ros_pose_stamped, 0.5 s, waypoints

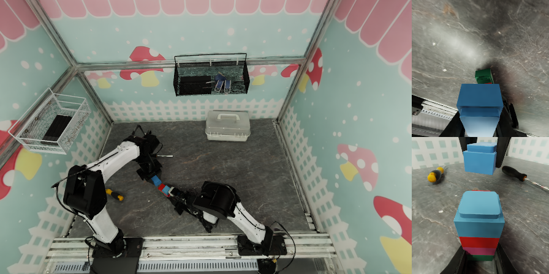R 220 102 18, 52 82 -24, 84 -54 0, 31. L 270 170 101, -19 -14 -97, 65 -76 -2, 31. Camera -100 -79 898, 62 0 -79, -1 -100 -1
right_pose: {position: {x: 0.2203, y: 0.1023, z: 0.0184}, orientation: {x: -0.691, y: -0.379, z: -0.540, w: 0.295}}
right_gripper: {position: 0.0307}
left_pose: {position: {x: 0.2695, y: 0.1703, z: 0.1014}, orientation: {x: 0.932, y: 0.342, z: -0.116, w: 0.034}}
left_gripper: {position: 0.0306}

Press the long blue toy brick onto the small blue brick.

right_pose: {position: {x: 0.2205, y: 0.1027, z: 0.0186}, orientation: {x: -0.692, y: -0.376, z: -0.540, w: 0.296}}
right_gripper: {position: 0.0000}
left_pose: {position: {x: 0.2366, y: 0.1288, z: 0.1035}, orientation: {x: 0.883, y: 0.453, z: -0.104, w: 0.060}}
left_gripper: {position: 0.0000}
